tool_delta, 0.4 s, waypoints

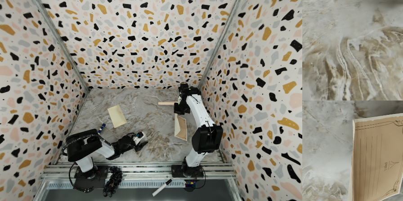R 200 688 448, -7 99 10, 99 8 -13, 1. L -38 834 322, 78 39 49, 53 0 -85, 53. Camera 883, 1 77 64, 100 -1 0

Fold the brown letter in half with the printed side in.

R500503500500500586499 L528512551497517502501
